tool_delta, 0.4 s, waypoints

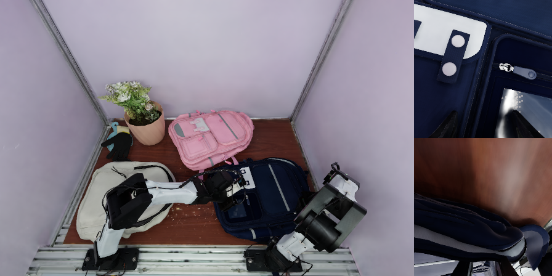R 371 817 280, -27 96 -3, 4 -2 -100, 21. L 100 829 354, 58 78 24, 38 0 -93, 57. Camera 876, -1 77 64, 100 1 0

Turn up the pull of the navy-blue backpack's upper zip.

R507498509501503499501 L471502508499490500499
